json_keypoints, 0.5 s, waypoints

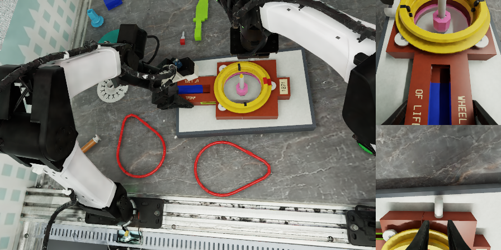R 394 -8 82, 19 2 -98, 2 -100 -1, 24. L 312 155 48, 2 -71 -71, -100 -2 0, 72. Camera -1 3 712, 31 21 -93, 7 -98 -20
{"right": {"points": [370.4, -9.6, 199.2, 393.4, 14.1, 81.8, 394.1, -29.4, 81.2]}, "left": {"points": [310.4, 240.5, 132.8, 266.2, 154.7, 47.9, 358.2, 156.2, 48.3]}}

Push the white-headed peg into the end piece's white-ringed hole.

{"right": {"points": [374.2, -8.8, 203.4, 401.6, 15.8, 87.2, 402.0, -27.9, 86.2]}, "left": {"points": [310.4, 240.5, 132.8, 286.8, 155.0, 48.0, 337.9, 156.0, 48.3]}}
